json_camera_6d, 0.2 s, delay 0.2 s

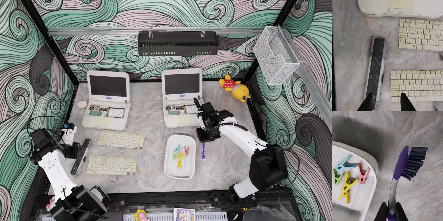R 185 145 951, -13 48 87, 97 -14 22, 12. L -412 172 865, 1 8 100, 100 4 -1, 33. Camera 987, 1 -53 -84
{"right": {"position": [0.185, 0.145, 0.951], "rotation": [-0.228, -0.868, 0.440, 0.965, -0.142, 0.220], "gripper": 0.012}, "left": {"position": [-0.412, 0.172, 0.865], "rotation": [0.044, -0.996, 0.079, 0.999, 0.043, -0.015], "gripper": 0.033}}

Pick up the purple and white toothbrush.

{"right": {"position": [0.114, 0.133, 0.932], "rotation": [0.002, -0.913, 0.409, 0.961, 0.115, 0.252], "gripper": 0.000}, "left": {"position": [-0.404, 0.172, 0.867], "rotation": [0.061, -0.994, 0.090, 0.997, 0.056, -0.054], "gripper": 0.040}}
